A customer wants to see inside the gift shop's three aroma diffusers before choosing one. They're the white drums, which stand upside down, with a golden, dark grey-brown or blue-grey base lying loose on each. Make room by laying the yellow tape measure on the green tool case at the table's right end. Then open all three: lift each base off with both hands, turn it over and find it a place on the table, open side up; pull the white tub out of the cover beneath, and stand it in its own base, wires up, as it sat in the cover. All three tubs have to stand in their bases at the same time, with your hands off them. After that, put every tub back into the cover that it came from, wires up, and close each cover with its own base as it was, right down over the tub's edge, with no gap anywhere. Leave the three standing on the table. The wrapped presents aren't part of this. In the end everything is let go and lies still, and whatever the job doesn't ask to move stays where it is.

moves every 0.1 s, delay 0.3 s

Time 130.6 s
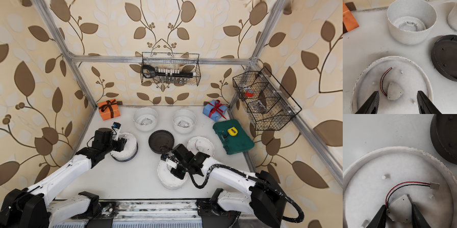C549 R505697320460589520542498591035 L431681358518566573597501476053

R503460497504501505490
R505453495501500501490
R501440499500501501490
R498431502
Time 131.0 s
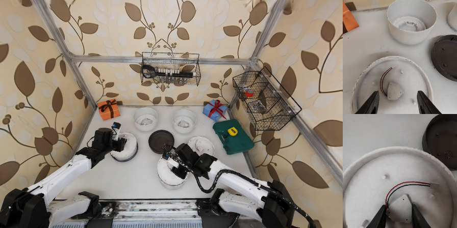C549 R505689320453584526542495591035 L431681358518566573597501476053

R492446522497507499490
R488465542491513495490
R486488558487519492490
R485500562485521491490
